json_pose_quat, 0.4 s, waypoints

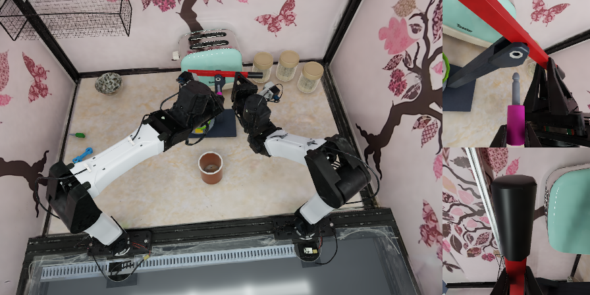R 440 -123 275, 99 13 5, 4 11 -99, 16. L 353 -53 276, 71 -50 -50, -1 -71 71, 15. Camera -133 -28 915, 45 -3 -89, -8 -100 -1
{"right": {"position": [0.440, -0.123, 0.275], "rotation": [0.569, -0.492, 0.482, -0.449], "gripper": 0.016}, "left": {"position": [0.353, -0.053, 0.276], "rotation": [0.355, 0.853, 0.143, 0.356], "gripper": 0.015}}

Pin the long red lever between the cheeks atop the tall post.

{"right": {"position": [0.440, -0.123, 0.265], "rotation": [0.573, -0.488, 0.482, -0.449], "gripper": 0.000}, "left": {"rotation": [0.355, 0.852, 0.143, 0.356], "gripper": 0.000}}
